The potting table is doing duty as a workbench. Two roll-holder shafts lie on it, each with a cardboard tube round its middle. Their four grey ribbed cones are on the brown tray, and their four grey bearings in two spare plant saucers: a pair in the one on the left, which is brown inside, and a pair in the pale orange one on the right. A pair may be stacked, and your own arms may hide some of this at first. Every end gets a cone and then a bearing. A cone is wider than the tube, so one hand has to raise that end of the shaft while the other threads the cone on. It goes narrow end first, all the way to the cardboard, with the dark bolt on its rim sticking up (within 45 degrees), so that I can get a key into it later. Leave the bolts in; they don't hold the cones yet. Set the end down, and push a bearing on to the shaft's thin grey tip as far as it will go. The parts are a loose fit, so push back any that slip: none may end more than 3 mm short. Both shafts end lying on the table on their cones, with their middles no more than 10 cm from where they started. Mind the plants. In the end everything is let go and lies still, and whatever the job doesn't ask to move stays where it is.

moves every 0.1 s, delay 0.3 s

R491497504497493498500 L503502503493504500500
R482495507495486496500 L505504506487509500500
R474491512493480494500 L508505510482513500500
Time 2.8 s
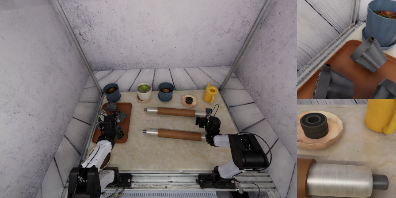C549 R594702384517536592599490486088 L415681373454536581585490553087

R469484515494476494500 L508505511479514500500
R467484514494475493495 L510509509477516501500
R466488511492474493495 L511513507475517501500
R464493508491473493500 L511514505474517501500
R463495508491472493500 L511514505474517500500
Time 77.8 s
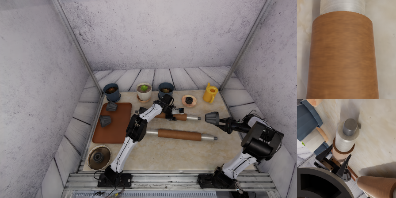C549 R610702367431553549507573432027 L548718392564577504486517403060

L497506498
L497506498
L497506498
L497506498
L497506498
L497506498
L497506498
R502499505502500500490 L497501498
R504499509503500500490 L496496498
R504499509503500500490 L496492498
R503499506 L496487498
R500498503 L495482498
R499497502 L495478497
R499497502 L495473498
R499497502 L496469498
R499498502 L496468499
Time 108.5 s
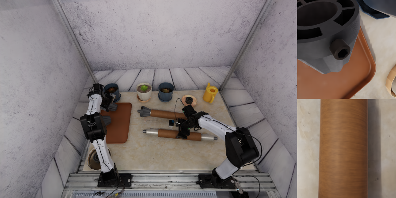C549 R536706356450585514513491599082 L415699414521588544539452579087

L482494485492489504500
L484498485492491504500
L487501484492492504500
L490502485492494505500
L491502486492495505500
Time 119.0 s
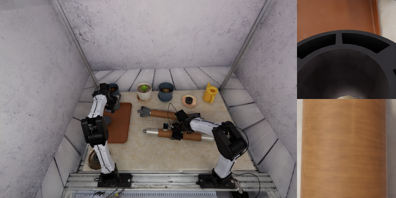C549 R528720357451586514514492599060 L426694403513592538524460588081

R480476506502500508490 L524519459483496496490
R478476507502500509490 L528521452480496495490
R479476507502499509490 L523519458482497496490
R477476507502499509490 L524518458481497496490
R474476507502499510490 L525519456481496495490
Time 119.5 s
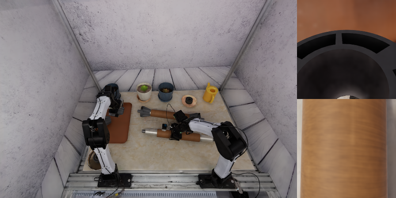C549 R525720356451586515515492598060 L435696392516595527521470593081

R472476507502499511490 L527521451479496495490
R473475507502498511490 L524519454480497495490
R474476506502498511490 L522517457481497495490
R474476506502498511490 L518516461482496496490
R474476506502498511490 L516516462482497497490
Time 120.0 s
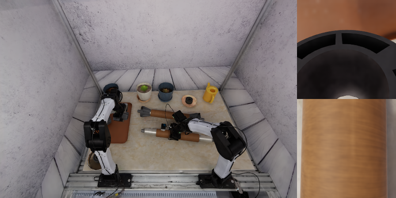C549 R524720356451586516517492598060 L444698382519597516519481596081

R475476506502498511490 L515516464483497497490
R475476506502497511490 L513516465483497497490
R475476506502497511490 L510515466483497498490
R475476505502497511490 L509514468484498498490
R475476505502497511490 L509514469484498498490
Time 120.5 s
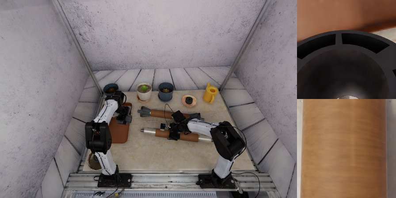C549 R523720357451586516517491598060 L451700376522597509517487598081

R475476505502497511490 L509514468484498498490
R476476505502497511490 L508514467484498498490
R476476505502497511490 L506514469485498498490
R476476505502497511490 L504513471485498499490
R478476505502497511490 L503512473486499499490
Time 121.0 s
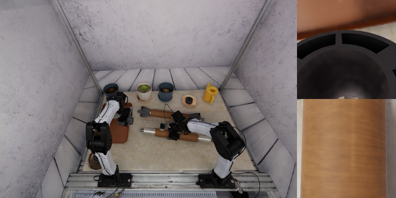C549 R522720357451586517518491598060 L453701373523597506516490598081

R483478505502497510490 L503512474486499499490
R490483504501498507490 L503512474486499499490
R497490502501499504490 L503512474486499499490
R501495500 L502511477487499500490
R502496499 L501509482490499500490
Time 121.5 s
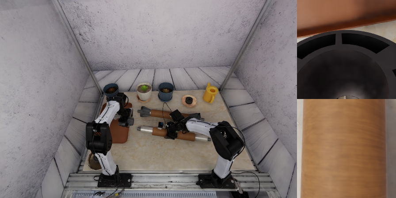C549 R517716358444581516516491598060 L454701371524597504515492598081

R502496499 L500507488493499500490
R502497498 L500507493495500500490
R501497498 L499505497497500500490
R501497498 L499504500
R501497498 L499504501
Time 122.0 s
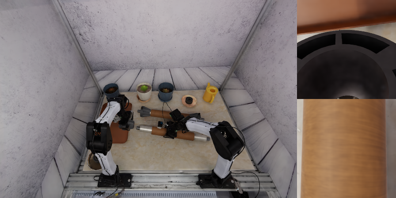C549 R516715358443580516516491598060 L455702366525597496514500599081

R501499498 L499503501
R502501499
R503503499
R503504500
R503504500
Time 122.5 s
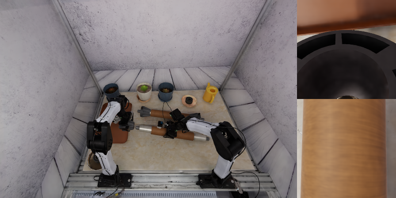C549 R515713358441579516515492598060 L455704365525597494514503599081

R503504499
R503503500
R503503500
R502503500
R502502501
R502501501
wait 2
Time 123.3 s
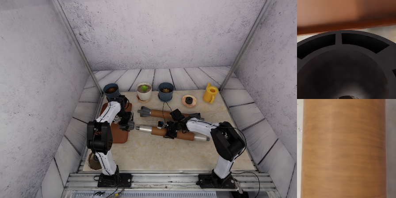C549 R515714357441579516515492598060 L455704365525597494514503599081

L500505500500500501490
L500509499
L500512498501500502490
L499514497
L499510498
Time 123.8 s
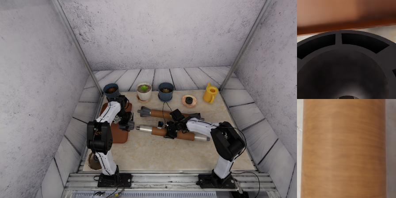C549 R516714358442580516516492598060 L455704365525597494514503599081

L502506500
L504503501502500502490
L507503499
L505502499
L501502499
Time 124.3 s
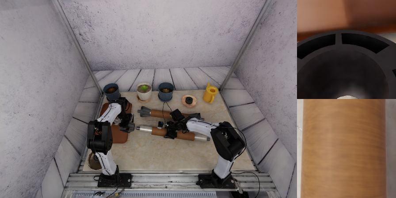C549 R516714357442580516516492598060 L455708364525597493515503599081

L498500499500498502490
L498500499500498502490
L498500499500498502490
L498500499
L498500499
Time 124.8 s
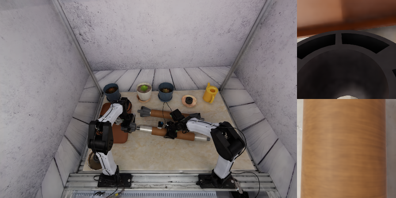C549 R516714357442580516516492598060 L458709364525597494516502599081

hold
hold
hold
hold
hold
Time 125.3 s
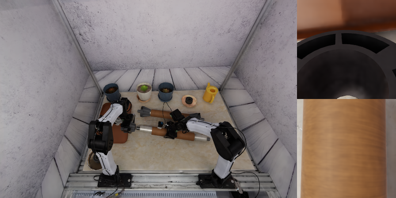C549 R516714357442580516515492598060 L457709364523597493514503599081

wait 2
L504499500
L509499499
L513500499
L514500499
L513500500
L511500500
L509500501
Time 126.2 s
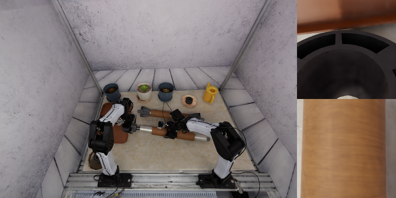C549 R516714357442580516516492598060 L460709363522597493515503599081

L508500500
L508501500
L509501500
L507501500
L504500501
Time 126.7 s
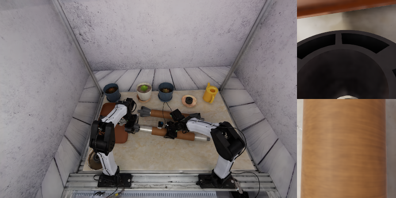C549 R516714357442580516516492598060 L464710363522597494515503599081

hold
hold
hold
L503500501
L506500501
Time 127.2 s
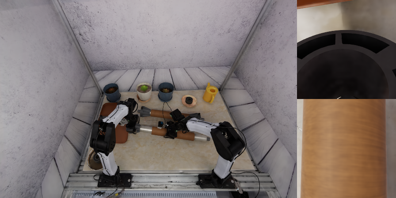C549 R516714358442580516516492598060 L466710363522597494515503599081

L509500500
L510500500
L511501500
L511500500
L509500500
L508500500
L507500500
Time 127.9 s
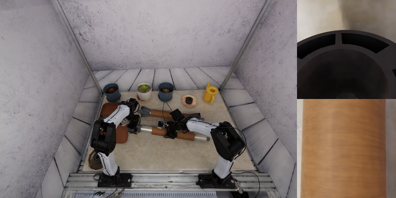C549 R516714358442580516515492598060 L468710362522598495514502599081

L506500500
L506500500
L506500500
L506500500
L506500500
L506500500
L505500500
L504500501
hold
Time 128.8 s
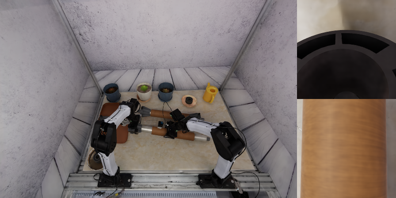C549 R516714358442580516515492598060 L469710362521598495514502599081

L499499501
L497499501
L497499501
L497499501
L497499501
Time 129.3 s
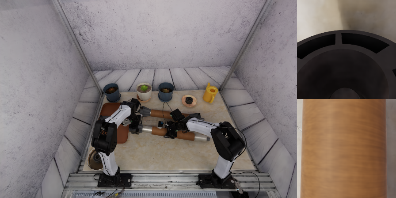C549 R516713358442580516515491598060 L471710362523597494515503599081

L497499501
L498499501
L498499501
hold
R500502499
R500502499 L505502499
R500502499 L511503498
R500502500 L518503498
R501502500 L524504497
R501502500 L528504497
R500502499 L528504497
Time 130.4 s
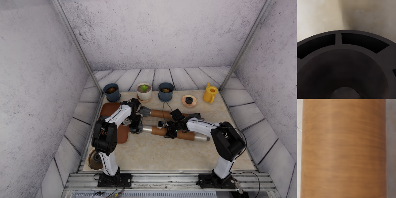C549 R516713358442580516516491598060 L472710362523597494515503599081

R500502499 L520504498
R500502500 L518503499
R501502500 L517503499
R500502500 L517503499
R500502499 L515503498
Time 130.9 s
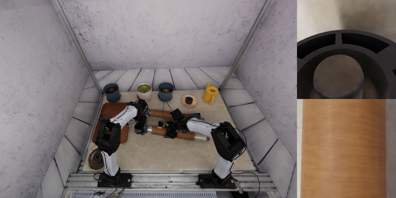C549 R516713358442580516515491598060 L480711361522597494516502599081

R500502499 L513503499
R501502500 L512503499
R501502500 L512503499
R500502499 L513503499
R500502499 L514503499
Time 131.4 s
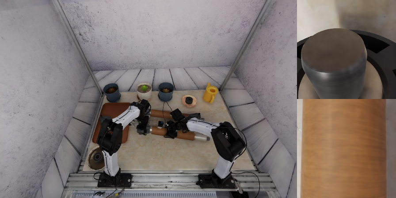C549 R516713358442580517515491598060 L484711360521597494516502599081

R500502499 L512503499
R501502500 L509502499
R500502499 L507502499
R500502499 L507502499
R500502499 L507502499
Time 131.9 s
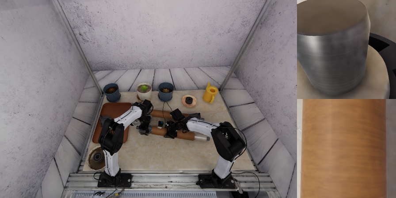C549 R516713358442580517515491598060 L487711360521598494516503599081

R500502499 L507502499
L506502500
R500502499 L506502500
L506501500
L505500500
L505499500
L504499500
L504499500
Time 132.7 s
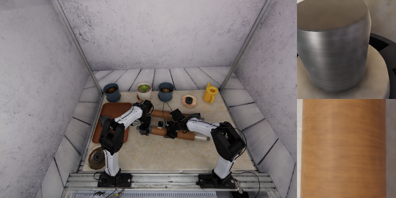C549 R516714358442580517515491598060 L487712360521598494515503599081

L504499499
L503499499
L503499498
L503499498
L503499498
L503499498
L502499498
L502499498
L502499498
L502499498
R499502500499500499490 L502502498499501497490
R499504500 L502505498499501497490
R499506501499501498490 L502508498499501496490
R499506501 L502508499499501495490
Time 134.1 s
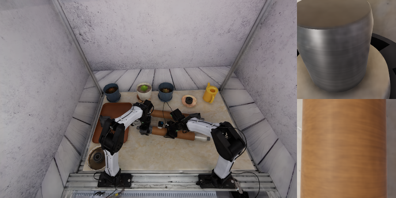C549 R516714358442580517515491598060 L488712360521598495514503599080

R498506501500501497490 L503508499499501495490
R498506502 L503507500499501494490
R498505502 L502506500499501495490
R497505502501501497490 L502506499499501495490
R498504502 L502504499499501496490
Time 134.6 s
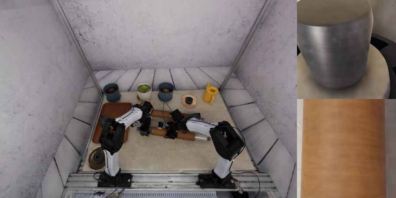C549 R517716358444581515515492598060 L488715360523597495514502599080

R498503502 L502503499499501496490
R498501503501501498523 L502501499499501497514
R498501503501501498523 L502500499499501497508
R498501502501501498521 L501500499499501498507
R504504496498499495500 L485504504501500505500
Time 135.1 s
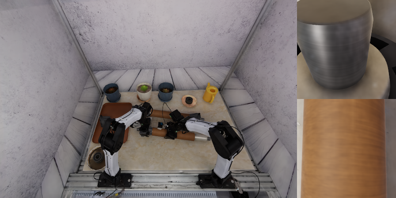C549 R516717358444582515515492599061 L488717360525597494513502599080

R511502492498499495500 L479498508504499507500
R514497492499499495500 L479491508507499507500
R516484491502500497500 L479474507511498504500
R518472491505501500500 L478460507515498502500
R519457491509501502500 L468461508516501504500
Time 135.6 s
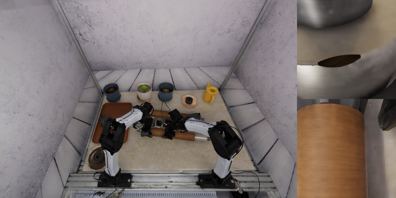C549 R513715360442579519517489598082 L494715359536593492515503599087

R520451490511501503500 L460471508515504506500
R519459491508504505500 L456491508512510512500
R519471491504507507500 L455505507510516516500
R516486490497511510488 L456512507510521518500
R512493491494513513488 L456511508511524518500
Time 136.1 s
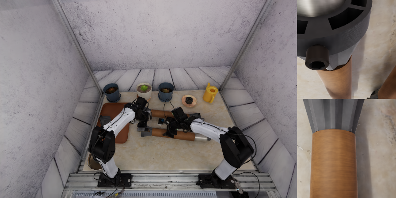C549 R515699359436572528519480596082 L489698362543590509515484598087

R508494493492515516484 L456509510511526518500
R505492494492516518491 L456508511511526519500
R504489496492517520487 L457507512511527519500
R503488497493518521491 L457509512510528519500
R503487499493518521486 L456510511508528519500
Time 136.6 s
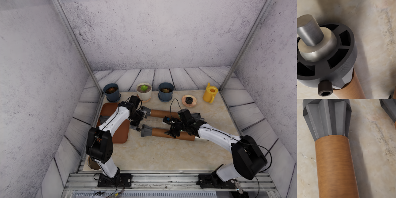C549 R519694357431563536535486592064 L478698365537592510539475589087

R503487499493519521491 L456511511507528519500
R502486500493519521494 L456512511506529519500
R503486500493519521500 L456513510505529519500
R503486501494519521500 L456513509504529519500
R504486501494520521500 L456512509503529519500
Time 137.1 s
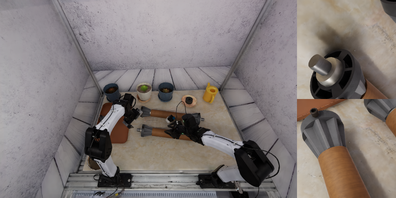C549 R520693356427551545556507583045 L468696370531594512566470569087

R504486501495520521500 L456512509502530519500
R505485502495521521500 L455512509502530519500
R506485503495522521500 L455512508501530519500
R507485503495522521500 L455512507500530519500
R508484504495523521500 L456511507500530519500
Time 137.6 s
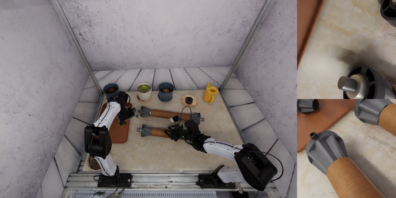C549 R521692355426540554567529569044 L459696374525596511585473545087

R510485505495523521500 L456511507499531519500
R511485505494523521500 L456510507499531518500
R512488505494524521500 L455510507498530518500
R512490504493524520500 L455510506497530518500
R513493504493524520500 L455510506497530518500
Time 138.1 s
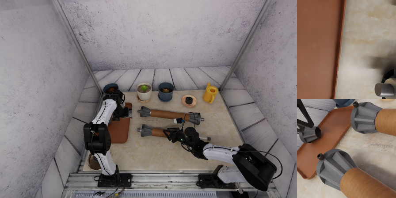C549 R521689353431528567569554548044 L447696378516598509598483509087

R515496505492524519500 L456511506496531517500
R516498505492525519500 L456511505495531517500
R517498505491525519500 L456510505495531517500
R518498504491525519500 L456510504494530516500
R519499504491525518500 L456510504493530516500
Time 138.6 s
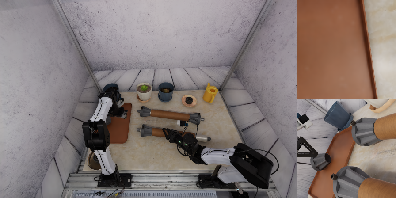C549 R521686352441519578560575527044 L437696382508599508597494476087

R518499504491525518500 L456510504492530516500
R517499505491525518500 L457510503490531515500
R516496505492525518500 L457510502489531515500
R516496506495520513500 L466510499490523513500
R516499505495519510500 L468511497490521512500
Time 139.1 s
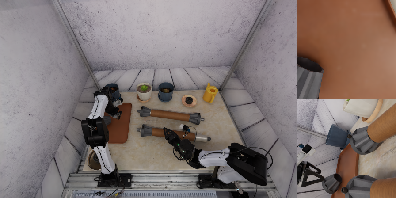C549 R522687350455518588544590505044 L426696385500600506584503446087

R516503505494518508500 L470510496490519512500
R513503503494517507500 L469510498490519511500
R513504503495513504500 L472510496491514510500
R514507503497510499500 L474511495491512510500
R513508502498508496500 L476511495491511510500
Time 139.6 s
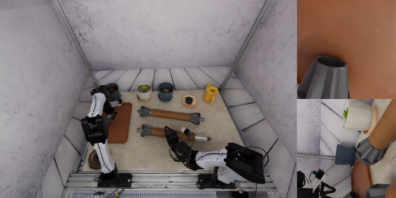C549 R523685349468516594523597491044 L419696388495600504566506425087

R511507502499506495500 L476510496491511510500
R510507502499505494500 L475511497491511510500
R509507502499504493500 L474511496491511509500
R508506501499504494500 L475511495491510509500
R506504501500503495500 L478511494492507509500
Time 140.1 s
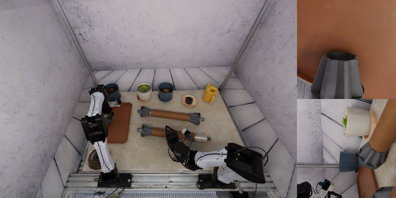C549 R524685349474517595516598487044 L415696388491600502555507417087

R504501501500501497500 L482510493492505508500
L484510493492503508500
L485510494493502507500
R500497499 L485511494493501507500
R500497499 L485512494493501507500
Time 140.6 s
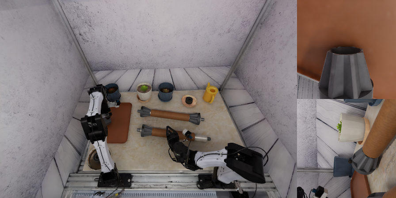C549 R526687349478519596521597485044 L413696389489599502548506412087

R500497500 L486510494494501506500
L489505495496500505500
L493501497498500504500
R498501499 L497499498
hold
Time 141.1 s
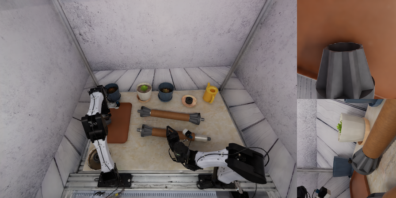C549 R526686349478519596521597485044 L411699388486599497546504411087

hold
hold
L502500500
L502500500
hold
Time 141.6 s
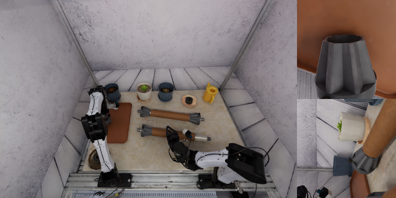C549 R526686349477519595521597486044 L408699387482598495546504411087

hold
L502515501500499499500
L502528502500498499500
L501528502
L499526506502498500500
L498523509504498500500
L498522507503498500500
L498521506503498500500
L498518506503498500500
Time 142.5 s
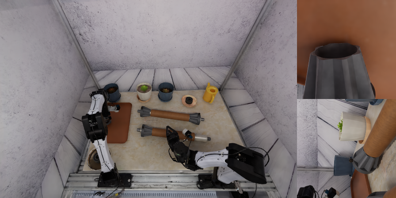C549 R526686349477519595521597486044 L408707386483598493546502411087

L498518505
L498516504
L498512504
L498512503
L498513502
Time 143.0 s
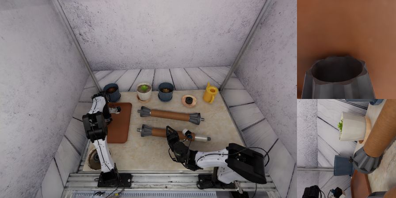C549 R526686349477519596521597486044 L408713387482598494547503412087

L497515501
L497515501
L497512501
L498509500
L498507500
